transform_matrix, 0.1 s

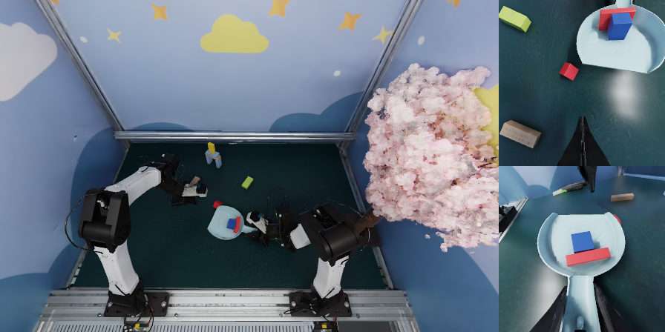R 251 -63 21, 19 88 -44, 95 -28 -14, 32. L 355 161 71, -2 -49 -87, -100 8 -2, 0. Camera -87 -57 894, 61 -1 -79, 0 -100 1
right matrix: 0.249 0.950 0.187 0.251 0.395 -0.276 0.876 -0.063 0.884 -0.144 -0.444 0.021; gripper: 0.032
left matrix: -0.076 -0.997 -0.023 0.355 -0.866 0.077 -0.494 0.161 0.494 -0.018 -0.869 0.071; gripper: 0.000

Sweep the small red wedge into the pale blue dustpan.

right matrix: 0.183 0.935 0.304 0.273 0.425 -0.354 0.833 -0.072 0.887 -0.024 -0.462 0.055; gripper: 0.000
left matrix: -0.086 -0.994 -0.062 0.372 -0.867 0.105 -0.488 0.139 0.492 0.012 -0.871 0.068
